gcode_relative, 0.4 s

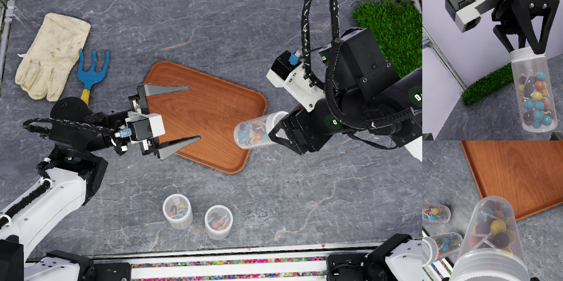R 235 -93 247, 18 52 -84, 67 -69 -28, 56. L 264 71 254, 18 -98 4, -85 -18 -49, 83. Camera -17 46 864, 35 -2 -94, -4 -100 1

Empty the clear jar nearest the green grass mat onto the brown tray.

T1 G91 G1 X9.7 Y14.0 Z23.6 A6.6 B-1.3 C0.7 S15.3
T2 G91 G1 X0.0 Y0.0 Z0.0 A0.0 B0.0 C0.0 S81.6
